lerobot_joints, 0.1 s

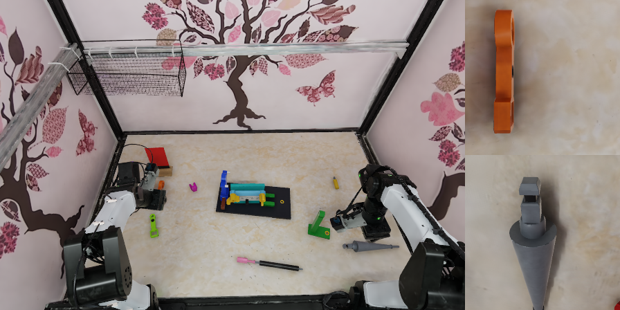R joints -8 79 59 -73 12 -98, 201 -367 110, -9 -19 -98, 100 0 -9, 58. L joints 9 87 54 -31 13 17, 350 329 84, 47 -13 -87, -18 -98 5, 60. Camera -126 64 894, 64 -1 -77, -3 -100 0
{"right_j1.pos": -8.1, "right_j2.pos": 79.4, "right_j3.pos": 59.2, "right_j4.pos": -73.4, "right_j5.pos": 11.6, "right_j6.pos": -98.2, "right_grip.pos": 65, "left_j1.pos": 9.5, "left_j2.pos": 86.8, "left_j3.pos": 53.9, "left_j4.pos": -30.9, "left_j5.pos": 12.5, "left_j6.pos": 17.0, "left_grip.pos": 67}

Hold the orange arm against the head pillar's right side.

{"right_j1.pos": -10.3, "right_j2.pos": 83.0, "right_j3.pos": 58.3, "right_j4.pos": -72.0, "right_j5.pos": 11.1, "right_j6.pos": -101.5, "right_grip.pos": 65, "left_j1.pos": 9.3, "left_j2.pos": 87.9, "left_j3.pos": 52.3, "left_j4.pos": -26.4, "left_j5.pos": 10.3, "left_j6.pos": 17.5, "left_grip.pos": 67}
